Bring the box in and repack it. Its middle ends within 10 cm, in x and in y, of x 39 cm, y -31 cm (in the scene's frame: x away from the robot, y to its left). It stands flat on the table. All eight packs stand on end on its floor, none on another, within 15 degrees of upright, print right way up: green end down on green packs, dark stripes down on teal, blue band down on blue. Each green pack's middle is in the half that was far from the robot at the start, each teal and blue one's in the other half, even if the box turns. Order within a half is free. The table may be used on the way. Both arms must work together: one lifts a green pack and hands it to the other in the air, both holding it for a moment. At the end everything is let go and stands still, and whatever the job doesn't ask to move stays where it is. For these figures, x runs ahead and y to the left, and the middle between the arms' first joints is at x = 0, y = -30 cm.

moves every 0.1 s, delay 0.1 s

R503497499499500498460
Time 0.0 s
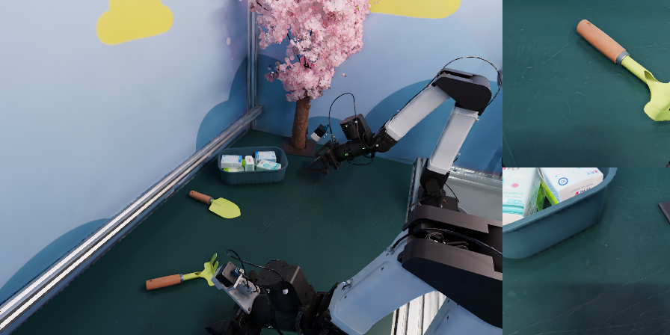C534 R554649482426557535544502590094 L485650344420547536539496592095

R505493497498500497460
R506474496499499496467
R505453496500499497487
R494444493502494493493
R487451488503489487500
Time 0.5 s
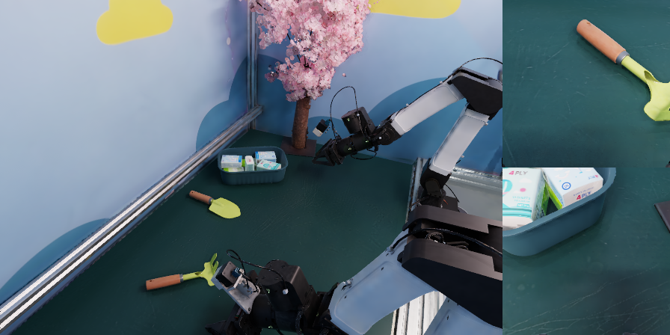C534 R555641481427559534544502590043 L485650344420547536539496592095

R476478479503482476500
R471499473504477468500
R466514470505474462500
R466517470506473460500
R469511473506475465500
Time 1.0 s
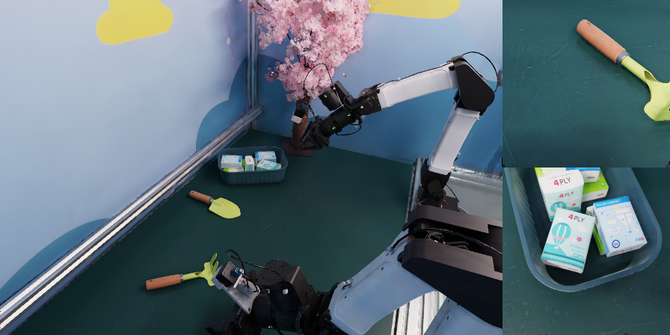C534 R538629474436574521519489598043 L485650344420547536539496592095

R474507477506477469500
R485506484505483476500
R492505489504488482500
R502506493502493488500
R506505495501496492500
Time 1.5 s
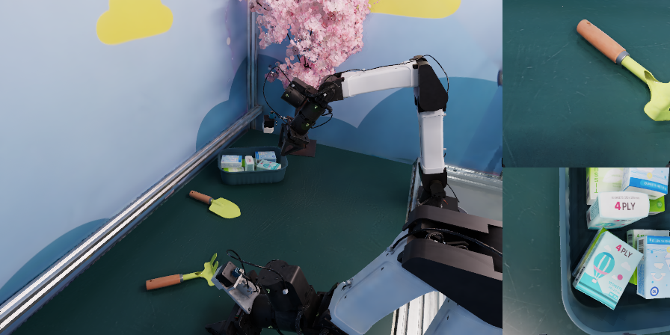C534 R524630467454588513491481598043 L485650344420547536539496592095

R506503497501497494500
R503502497501498496500
R501500498501498497500
R500500498
R500500498
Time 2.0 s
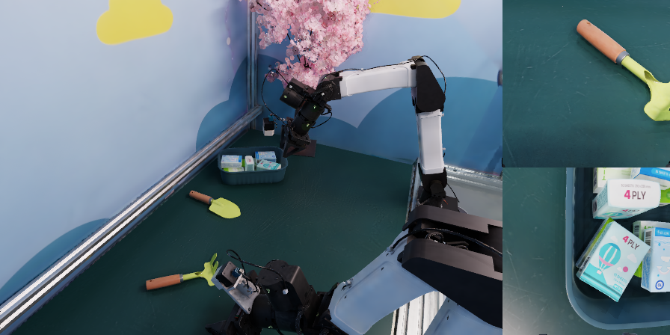C534 R526630467458590512488481598043 L485650344420547536539496592095

R500501498
hold
hold
hold
hold
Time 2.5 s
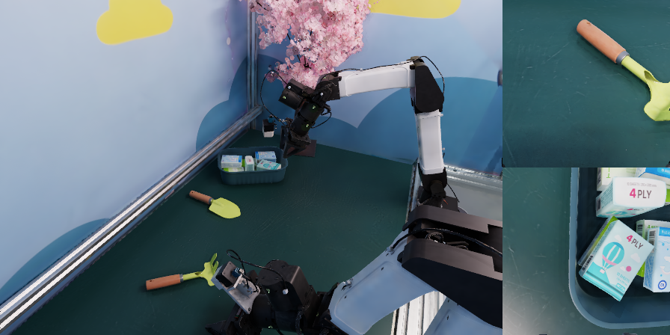C534 R526631466460591512487481597043 L485650344420547536539496592095

hold
R495502498500501501494
R489505496500502501494
R478511491500503501500
R469515487500505502500
R471514488500505502500
R477510491500505502500
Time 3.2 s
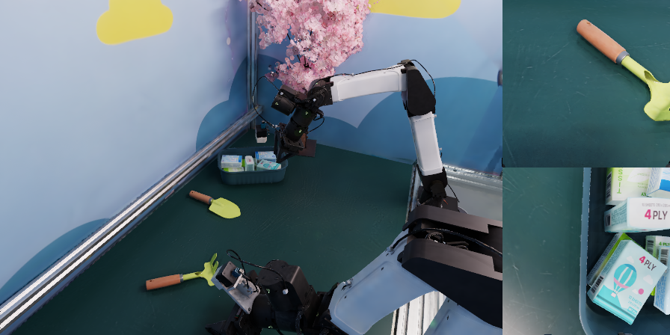C534 R520635463461591513486480597037 L485650343420547536539496592095

R486502498500504503500
R491497503500504503500
R489504505500503503500
R483512505500503503500
R472530507499503502500
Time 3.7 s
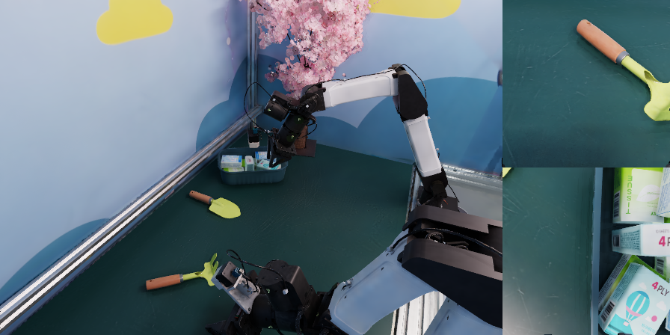C534 R515637461460591514488480597037 L485650343420547536539496592095

R464542508
R465540508
R472531506
R483512505500502503500
R488498504500502504500
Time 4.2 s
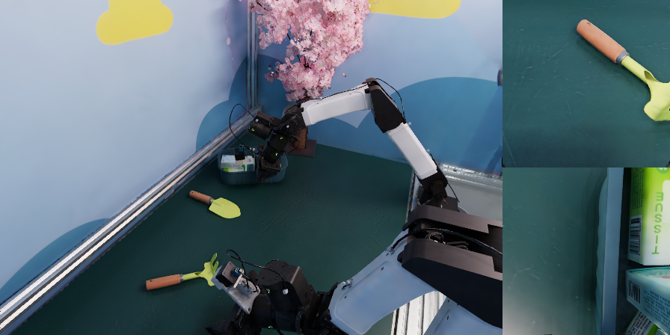C534 R505654462463592514488481597037 L485650343420547536539496592095

R493493503500502504500
R495496502500502503500
R497498502
R498498502
R498499502
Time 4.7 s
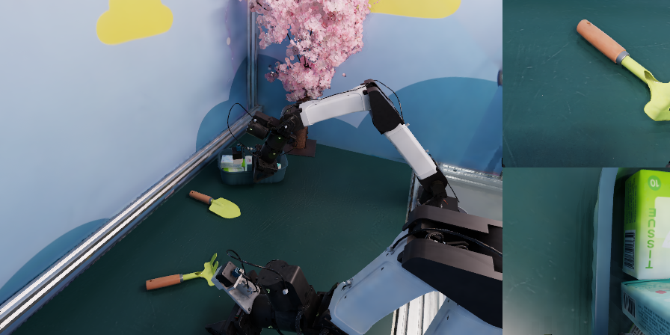C534 R503653463461591514489480597037 L485650343420547536539496592095

R499499502
R500500501500501501463
R501500501500500500463
R501501501500500500486
R502501499
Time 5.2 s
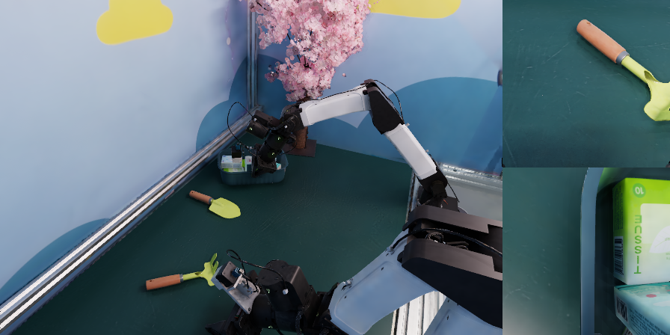C534 R502652464459590515491479597005 L485650343420547536539496592095

R502501499
R502501499
R502501499
R503502499
R503498500500499498496
R504495500
R504487500
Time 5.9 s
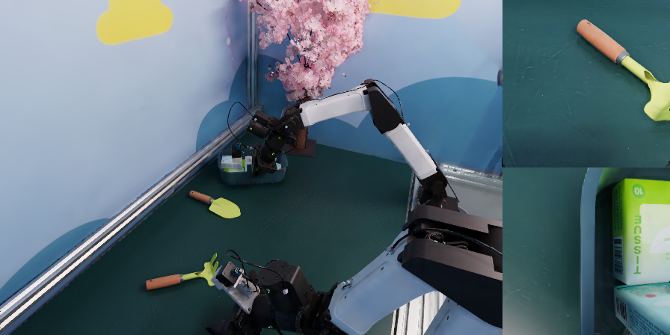C534 R502652464459590515491479597005 L485650343420547536539496592095

R504479500
R502475501
R498473502500500501496
R495477502
R492481504502500504496
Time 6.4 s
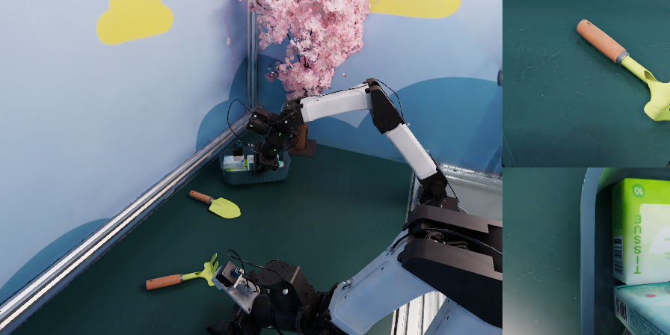C534 R504650462463592513489482598005 L485650343420547536539496592095

R491481505502500505496
R490480505502500505496
R490480505502500505496
R490480505502500505496
R490483505502500505496
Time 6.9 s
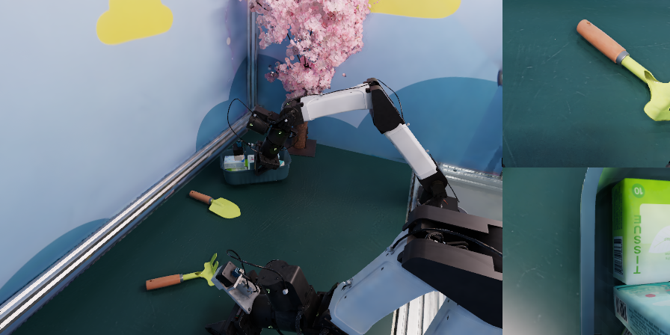C534 R504648462463592512489483598005 L485650343420547536539496592095

R493490504502500504496
R497495503
R498497502
R498497502
R498498502
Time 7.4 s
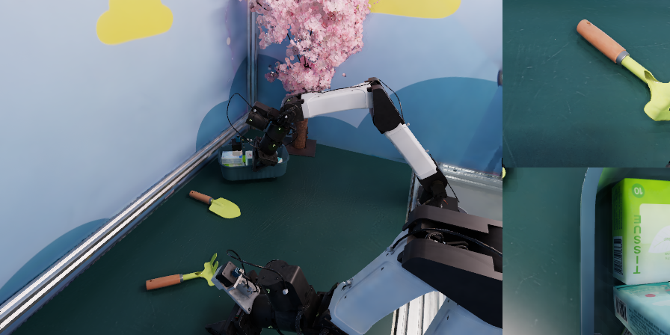C534 R502646463461591513490482598005 L485650343420547536539496592095

R498498502
R499498502
R501499501
hold
hold
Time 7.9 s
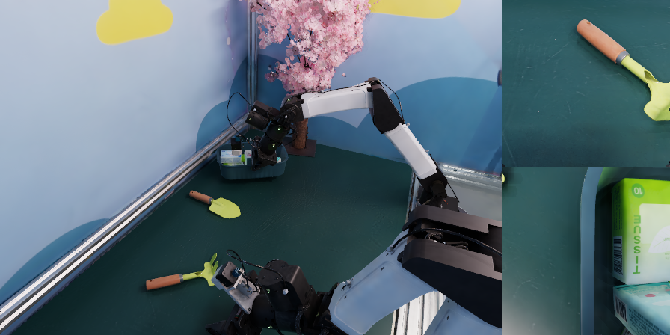C534 R502645463459590513490481598005 L485650343420547536539496592095

hold
R501498500
R501498500
R500497500
R500497500
R500497500
R500497500
R500497500
R502496497500499500496
R504496495500498501496
R510496489500495501496
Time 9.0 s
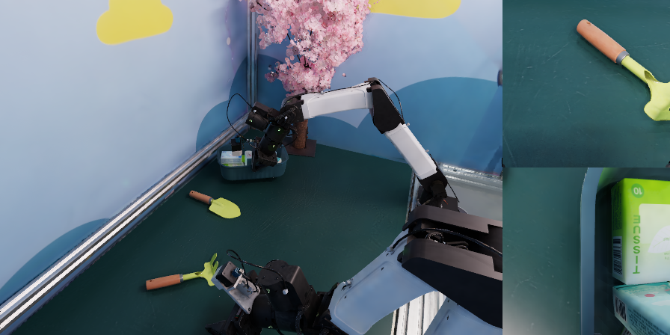C534 R502646463460591514490481598005 L485650343420547536539496592095

R515495484500493502496
R519494477500490502496
R521493471500488503496
R526493461499484504496
R531495453498481504496
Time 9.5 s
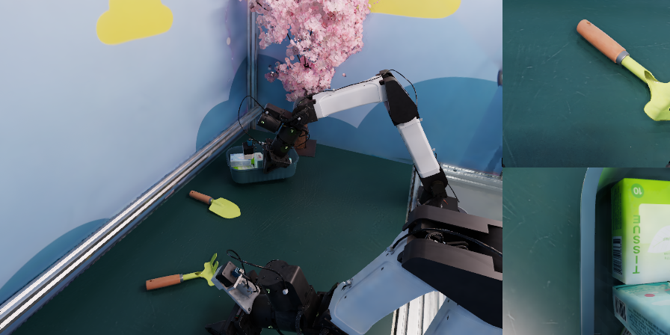C534 R513646459461591512482479596005 L485650343420547536539496592095

R535496448498479504496
R535496446498478503496
R534497443498477503496
R533499442497476503496
R533501440497475502496
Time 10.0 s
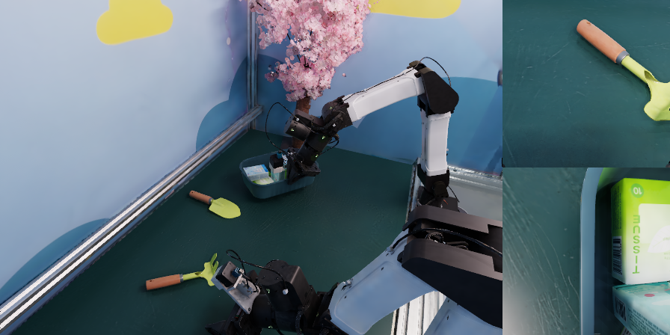C534 R531644441459591503460479589005 L485650343420547536539496592095

R534502439497475501496
R531502437497474501496
R530502436497473500496
R524503439497473500496
R520504442497473499496
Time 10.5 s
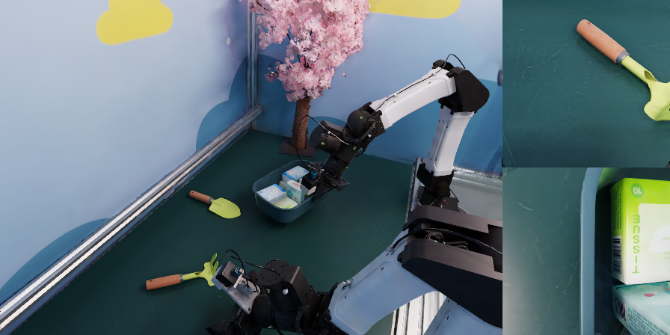C534 R545644419459591490434478572005 L485650343420547536539496592095

R514505449497476499496
R511505454497478499496
R507509461496481499496
R504513466496484499496
R501521474496488499496
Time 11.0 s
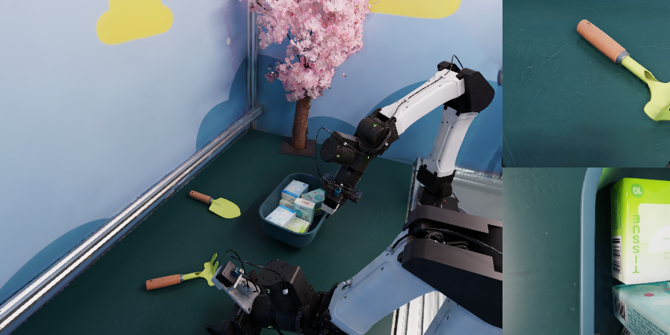C534 R550643402462590479418477552005 L485650343420547536539496592095

R501531480497492497496
R503535486498494495496
R505533489498496495496
R504523489497496496496
R502516489497497497496
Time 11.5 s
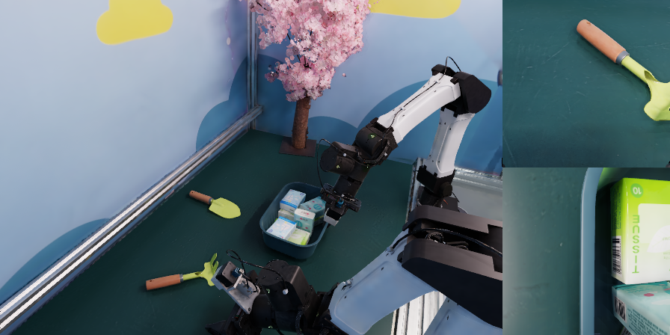C534 R550649400463590477415477547005 L485650343420547536539496592095

R501513488497497497496
R502513489497497496496
R503514489497497496496
R504514489497497495496
R504512490497497496532 L500501500
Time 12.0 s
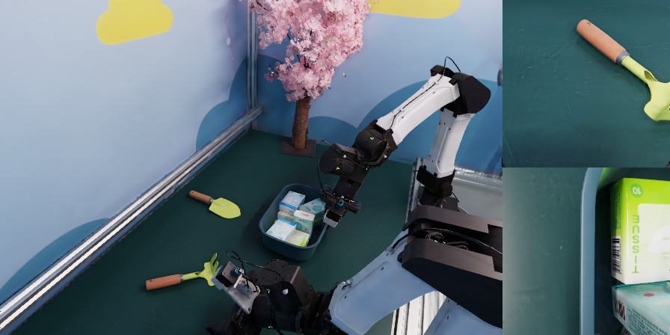C534 R550650399463590476414477547005 L485650343420547536539496592095

R503507493498498497532 L501502500
R504505497499499497522 L504498498499500498500
R507507500500499495500 L507495496498500497500
R508507501501500495500 L512478493498500496500
R508506502501500496500 L516461491498500497500
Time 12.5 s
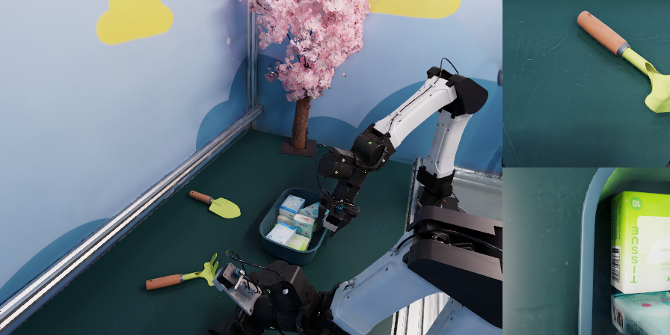C534 R549652396464589473413478545035 L487650343421550535539496592095

R510498504501500496500 L520447491499499497500
R513493506501500496500 L522443493498498496500
R520476510501500496500 L531460506495497491465
R525459514 L540479518492496486465
R527441520499503501500 L550499533489497481482
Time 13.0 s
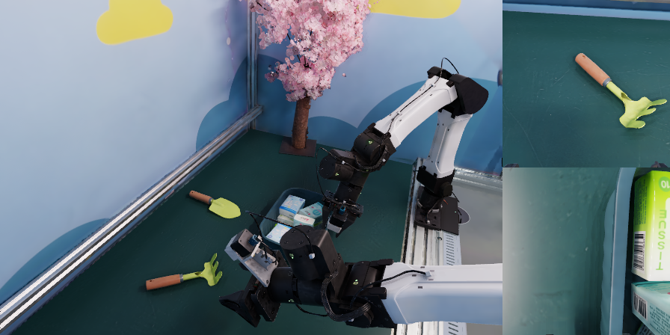C534 R554651397469592474412483544035 L494626344420548537540496592070

R529435525498505502500 L554506537487495479500
R528450543494514500500 L555505540487494479500
R527467558492522498500 L554504540487492480500
R527482571489529496535 L554502539486492481500
R530491575487532495535 L554501539486492482500
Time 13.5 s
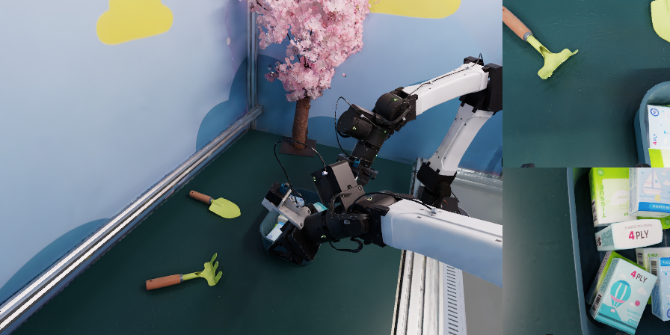C534 R560629412459587473421481558044 L517625369438570535546498589061

R530493575485533496517 L554500539486493482500
R528492572484532497500 L553500539486493482500
R525492562485528498500 L547500534487494484500
R522494552487524498500 L543500530488495486500
R517494534490516499500 L532501517490496489500
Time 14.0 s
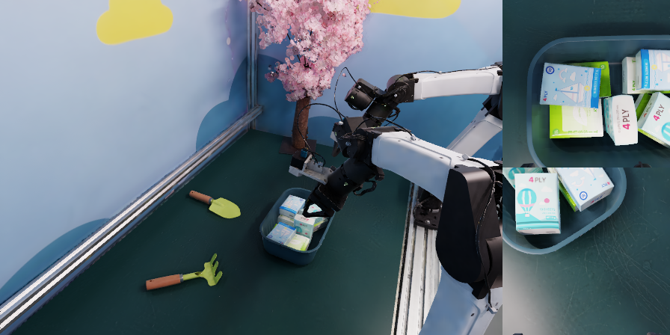C534 R568625446449584481458495590070 L538624394454586525546499589061

R511493521493511500500 L523500510492497492500
R505494508496505501500 L512501498494498495500
R503496502498502501500 L506500494495498497500
R503497500 L503501492496498499500
R503497500 L502500495497499499500
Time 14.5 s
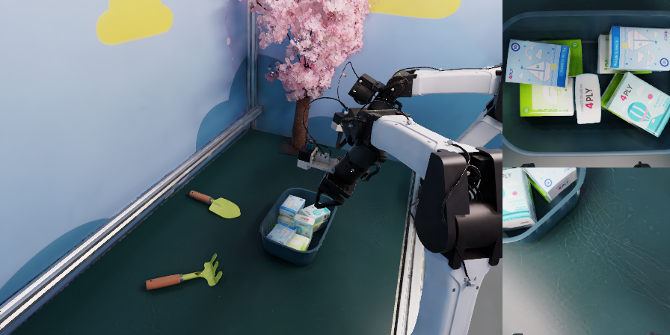C534 R571624454447583482469501595070 L545624399461590519545500589061

R503497500 L502499496
R503497500 L502499497
R502498500 L502499498
R502497500 L501500499
R501497500
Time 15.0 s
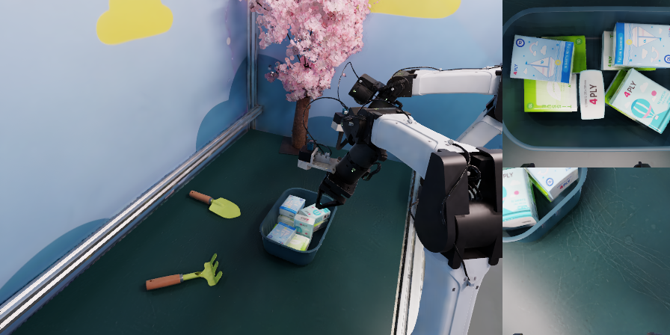C534 R571624453447583481469502595070 L545624398461590518544501590061

R501497500
R500497500
hold
hold
hold
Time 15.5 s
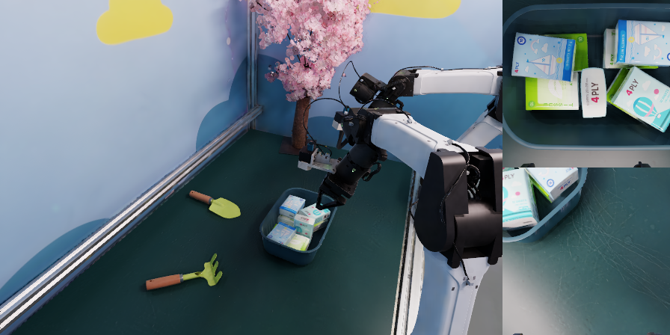C534 R572624453447583482469501595070 L545624398461591517544502590061

hold
L497508506502499501481
L493516512503499502481
L487533517503498502489
L482548519502498502500
L480547515501498502500
